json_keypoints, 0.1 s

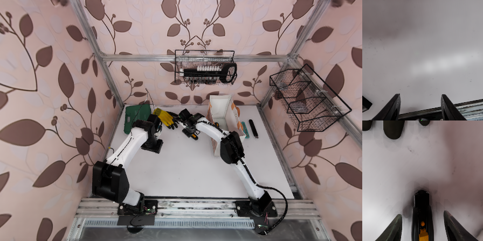R 463 25 28, 36 3 -93, 69 -69 24, 52. L 263 232 140, 8 -3 -100, -28 -96 0, 53. Camera -127 76 891, 62 1 -78, 1 -100 -1
{"right": {"points": [419.5, 20.8, 139.8, 438.1, 49.5, 19.3, 487.5, 0.0, 36.6]}, "left": {"points": [253.7, 235.4, 259.3, 252.9, 197.0, 139.8, 273.1, 267.6, 139.6]}}

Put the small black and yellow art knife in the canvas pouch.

{"right": {"points": [417.0, 19.0, 133.7, 433.8, 45.6, 12.6, 483.1, -2.4, 29.6]}, "left": {"points": [253.4, 235.3, 259.3, 252.6, 196.9, 139.8, 272.9, 267.7, 139.6]}}
